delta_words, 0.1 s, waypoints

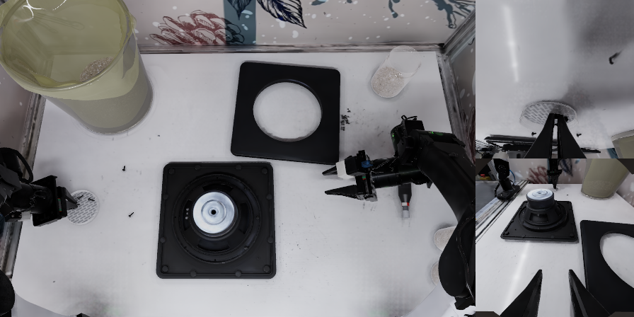R 196 751 187, -88 48 -5, -6 1 100, 41. L -418 832 154, 25 97 7, -26 0 96, 7. Camera 848, -1 95 31, 100 1 0

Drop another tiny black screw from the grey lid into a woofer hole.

R up 1 tipaway 0 close 1 L right 5 up 30 near 5 tipnear 1 cw 1 close 7
